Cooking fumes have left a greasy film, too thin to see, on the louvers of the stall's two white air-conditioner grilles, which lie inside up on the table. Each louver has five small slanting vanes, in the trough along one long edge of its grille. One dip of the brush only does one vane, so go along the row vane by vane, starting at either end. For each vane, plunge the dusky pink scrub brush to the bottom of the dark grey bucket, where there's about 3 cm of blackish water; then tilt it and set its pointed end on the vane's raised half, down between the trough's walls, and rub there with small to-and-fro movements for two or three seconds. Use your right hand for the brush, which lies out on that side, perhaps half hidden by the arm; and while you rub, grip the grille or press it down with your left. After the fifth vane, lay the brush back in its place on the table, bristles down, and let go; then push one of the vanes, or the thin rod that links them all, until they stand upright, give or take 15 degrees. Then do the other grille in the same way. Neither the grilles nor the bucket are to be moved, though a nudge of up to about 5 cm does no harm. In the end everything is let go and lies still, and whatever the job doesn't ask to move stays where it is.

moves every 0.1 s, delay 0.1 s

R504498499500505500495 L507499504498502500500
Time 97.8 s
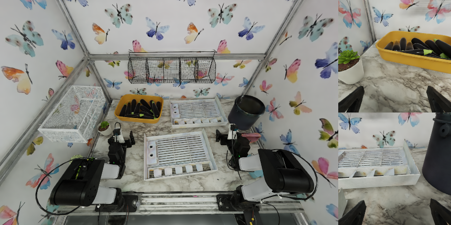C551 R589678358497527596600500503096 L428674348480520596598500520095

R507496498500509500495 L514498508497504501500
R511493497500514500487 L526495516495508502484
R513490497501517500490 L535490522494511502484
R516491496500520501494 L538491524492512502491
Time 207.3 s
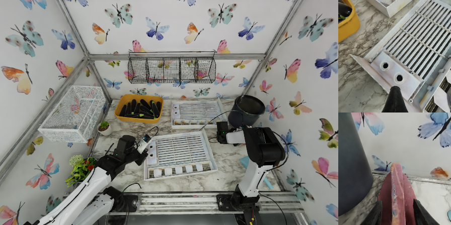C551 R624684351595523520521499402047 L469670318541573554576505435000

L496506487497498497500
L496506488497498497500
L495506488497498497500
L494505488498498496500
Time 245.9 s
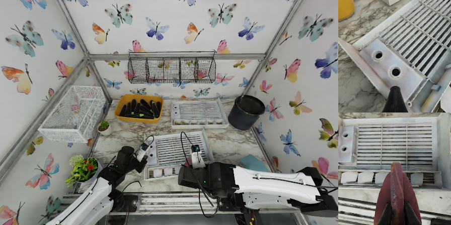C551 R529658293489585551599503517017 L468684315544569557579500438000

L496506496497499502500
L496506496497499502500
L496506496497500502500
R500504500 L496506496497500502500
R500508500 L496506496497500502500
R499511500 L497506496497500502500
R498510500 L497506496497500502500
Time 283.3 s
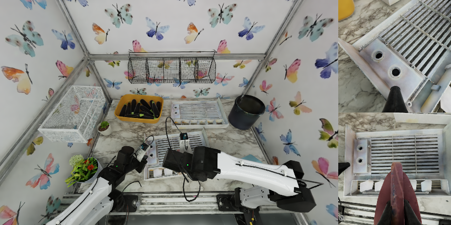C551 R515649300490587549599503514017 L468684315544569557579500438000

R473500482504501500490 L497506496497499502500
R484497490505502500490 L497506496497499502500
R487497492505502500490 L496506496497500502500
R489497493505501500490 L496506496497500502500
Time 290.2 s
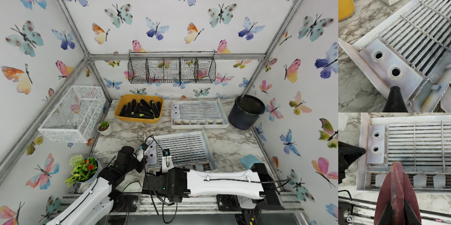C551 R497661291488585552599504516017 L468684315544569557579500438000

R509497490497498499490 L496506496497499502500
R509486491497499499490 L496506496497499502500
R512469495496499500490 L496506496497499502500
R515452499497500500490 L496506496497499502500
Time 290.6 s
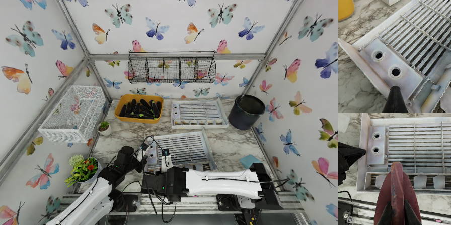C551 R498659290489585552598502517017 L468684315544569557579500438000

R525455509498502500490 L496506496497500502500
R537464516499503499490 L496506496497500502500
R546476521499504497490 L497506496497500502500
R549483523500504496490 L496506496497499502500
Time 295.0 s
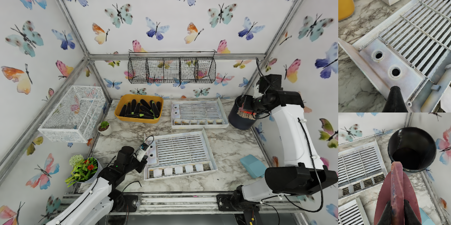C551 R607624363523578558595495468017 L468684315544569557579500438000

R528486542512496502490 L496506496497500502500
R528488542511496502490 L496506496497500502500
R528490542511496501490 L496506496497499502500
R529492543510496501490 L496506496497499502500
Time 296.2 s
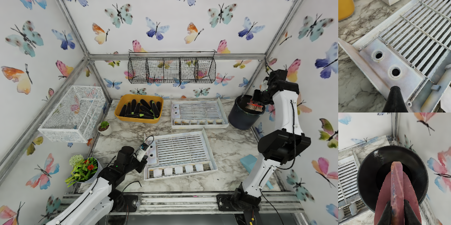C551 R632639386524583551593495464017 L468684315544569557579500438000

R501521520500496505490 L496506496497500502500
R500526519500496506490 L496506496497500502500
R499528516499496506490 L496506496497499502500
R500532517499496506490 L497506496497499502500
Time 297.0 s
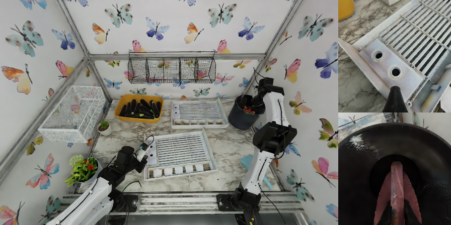C551 R633662392519591537594495465017 L468684315544569557579500438000

R499519514502497505490 L496506496497500502500
R499515514503497505490 L496506496497499502500
R500512514504497505490 L496506496497499502500
R499509513504497504490 L496506496497499502500
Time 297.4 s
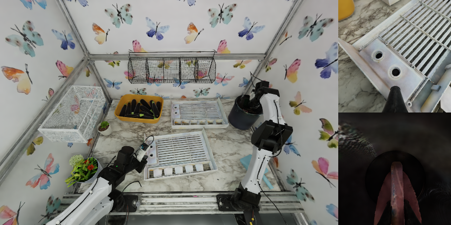C551 R634668392517593534594495465017 L468684315544569557579500438000

R499508512504497504490 L496506496497499502500
R499508512504497504490 L496506496497499502500
R498508511504497504490 L496506496497500502500
R498508510504497505490 L496506496497500502500
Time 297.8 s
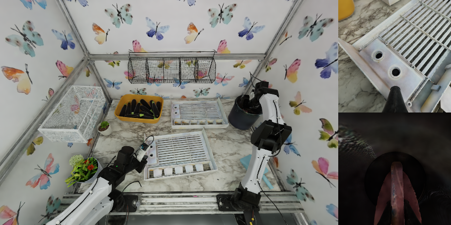C551 R634668393518592534594495465017 L468684315544569557579500438000

R497501509505497504490 L496506496497500502500
R497495507505497504490 L497506496497499502500
R497495507505497504490 L496506496497499502500
R497496507505497504490 L496506496497499502500
R497496507505497504490 L496506496497500502500
R497496507505497504490 L496506496497500502500
R497496507505497504490 L496506496497499502500
R497496507505497504490 L496506496497499502500
R497496507505498504490 L496506496497499502500
R496496507504498503490 L496506496497499502500
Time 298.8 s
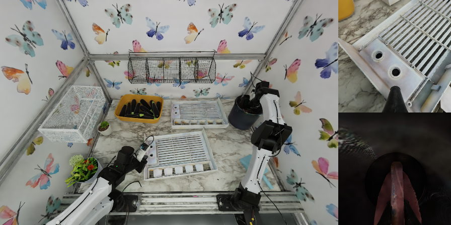C551 R634668394515592536594497466017 L468684315544569557579500438000

R497496505503499502490 L496506496497500502500
R498497503 L496506496497500502500
R499497502 L497506496497499502500
R500498501 L496506496497499502500
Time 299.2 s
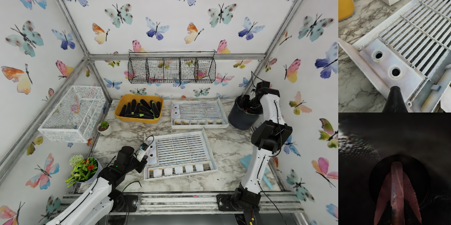C551 R633668395513592538594500467017 L468684315544569557579500438000

R501498501 L496506496497499502500
R501498500 L496506496497500502500
R501498500 L496506496497500502500
L496506496497499502500
L496506496497499502500
L496506496497499502500
L496506496497499502500
L496506496497500502500
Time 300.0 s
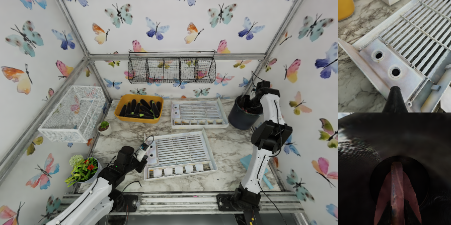C551 R633667395513591538594500467017 L468684315544569557579500438000

L496506496497500502500
L496506496497499502500
R499493498501500499490 L496506496497499502500
R499485496503500498490 L496506496497499502500
R497466493506500497490 L496506496497499502500
R496447489509500496490 L496506496497500502500
R495424487514500495490 L496506496497500502500
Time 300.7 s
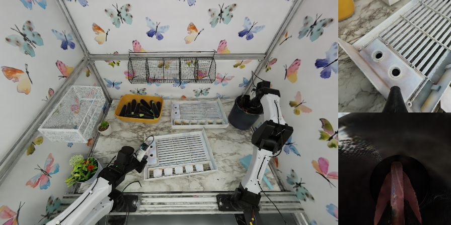C551 R633664394514591540594500467017 L468684315544569557579500438000

R494413483516500494490 L496506496497499502500
R492413479517500494490 L496506496497499502500
R489419477517500494490 L496506496497499502500
R484436475514499495490 L496506496497499502500
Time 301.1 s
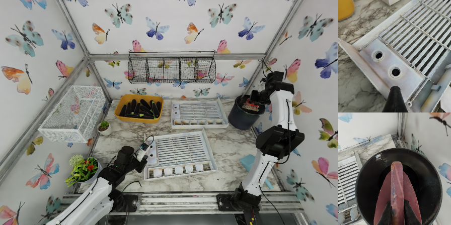C551 R631637389519581556594500467017 L468684315544569557579500438000

R479449476512499495490 L496506496497500502500
R473464478509499496490 L496506496497500502500
R467473481508498497490 L496506496497499502500
R463481482507498498490 L496506496497499502500
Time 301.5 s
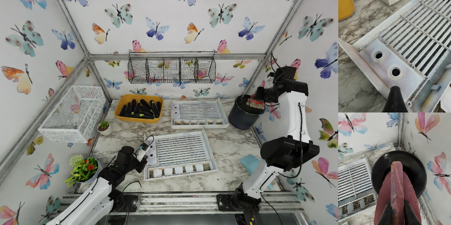C551 R626625381521577561595499469017 L468684315544569557579500438000

R463486481506499499490 L496506496497499502500
R465488480506500499490 L496506496497499502500
R466489480505500499490 L496506496497500502500
R466490480505500499490 L496506496497500502500
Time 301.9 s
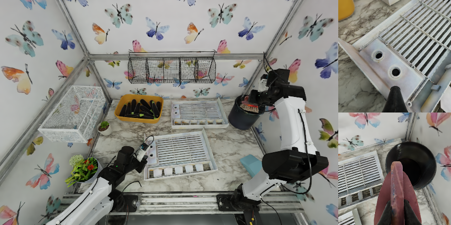C551 R612623372518576562596499473017 L468684315544569557579500438000

R466491480505501499490 L496506496497499502500
R465496479504501500490 L496506496497499502500
R466498479503501500490 L496506496497499502500
R467501478502501500490 L496506496497499502500
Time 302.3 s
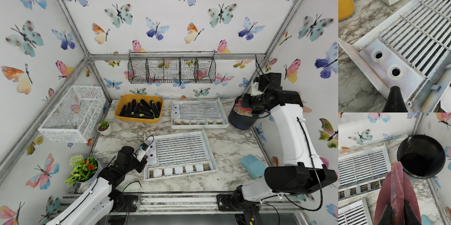C551 R600622365516576563597499477017 L468684315544569557579500438000

R468504478501500500490 L496506496497499502500
R468507476 L496506496497500502500
R468509475500500500490 L496506496497500502500
R468510475500501500490 L496506496497499502500
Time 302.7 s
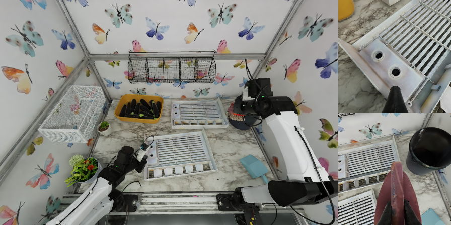C551 R586623356512576564598500482017 L468684315544569557579500438000

R469511475500501500490 L497506496497499502500
R470511476500501500490 L496506496497499502500
R471512476499501500490 L496506496497500502500
R471512476499502500490 L496506496497500502500
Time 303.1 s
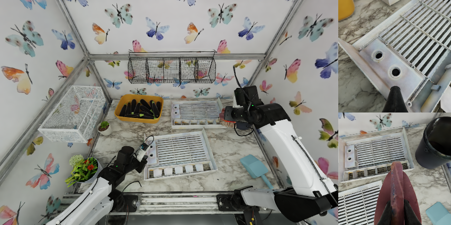C551 R573626348507577563599501488017 L468684315544569557579500438000

R471513476499502499490 L496506496497499502500
R471514475499502499490 L496506496497499502500
R473514475499502499490 L496506496497499502500
R474513475499503499490 L496506496497500502500
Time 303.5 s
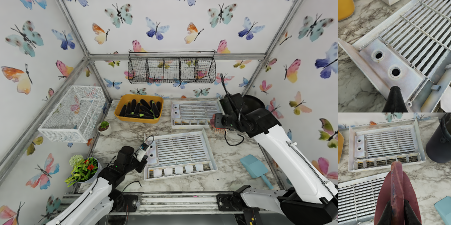C551 R562628341503579562600501493017 L468684315544569557579500438000

R474513476499503499490 L496506496497500502500
R474514476500503498490 L497506496497499502500
R475516476499503498490 L496506496497499502500
R475517477499503497490 L496506496497499502500
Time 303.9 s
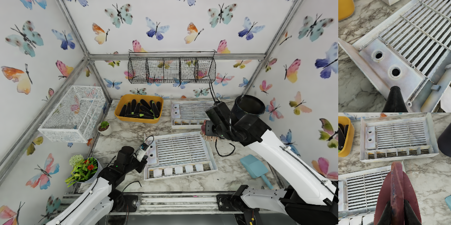C551 R549631332498580560600504498017 L468684315544569557579500438000

R475518478499503496490 L496506496497500502500
R474520479499503495490 L496506496497500502500
R473520480499503495490 L496506496497499502500
R474518480499503496490 L496506496497499502500
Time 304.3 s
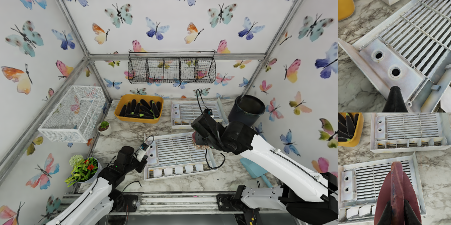C551 R536635322495582557600504503017 L468684315544569557579500438000

R474515481500503496490 L497506496497499502500
R473512481501502497490 L496506496497499502500
R472510481502502497490 L496506496497500502500
R473510481502502497490 L496506496497500502500
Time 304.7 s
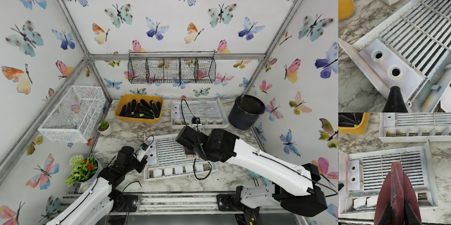C551 R524639313493584554600505507017 L468684315544569557579500438000

R473511482502502497490 L496506496497499502500
R473512482502502496490 L496506496497499502500
R474511482502501496490 L496506496497499502500
R473512482502501496490 L496506496497499502500
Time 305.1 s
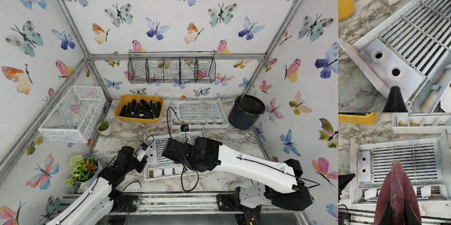C551 R514642306490585552599506509017 L468684315544569557579500438000

R473512481503500496490 L496506496497500502500
R473512481503500496490 L496506496497500502500
R473513481502500496490 L496506496497499502500
R473513482502500496490 L496506496497499502500
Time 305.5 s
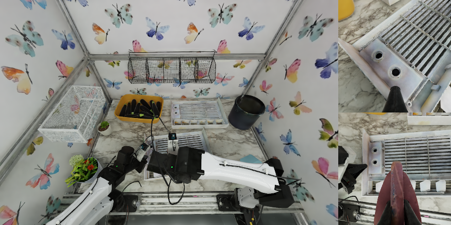C551 R501645298487586550599507513017 L468684315544569557579500438000

R474513482502499495490 L496506496497499502500
R476514481502499495490 L496506496497499502500
R480514483502499495490 L496506496497500502500
R486514486502500495490 L496506496497500502500
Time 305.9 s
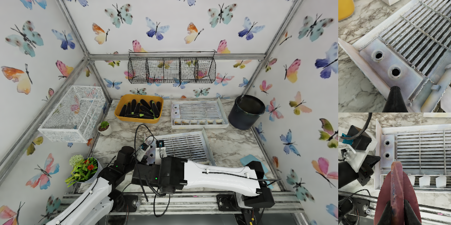C551 R490648291484586548598508517017 L468684315544569557579500438000

R493516491502500494490 L496506496497499502500
R498517495502501494490 L496506496497499502500
R501518497502501494490 L496506496497499502500
R501517498502501495490 L496506496497500502500
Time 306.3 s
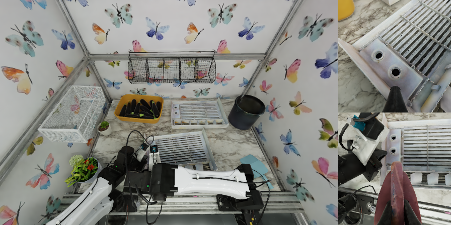C551 R485651287485587548598508518017 L468684315544569557579500438000

R501517497503501496490 L496506496497500502500
R501518497503500495490 L496506496497499502500
R503519498503500494490 L496506496497499502500
R505520500503501494490 L496506496497499502500
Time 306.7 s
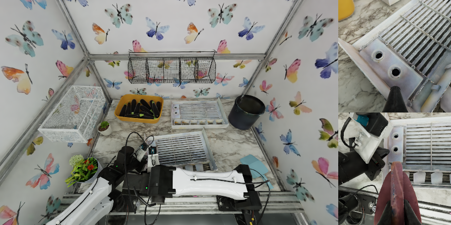C551 R483652286483586547598510518017 L468684315544569557579500438000

R507522501503501493490 L496506496497499502500
R508520501503501493490 L496506496497499502500
R508516501503501494490 L496506496497500502500
R507514501503501494490 L496506496497500502500
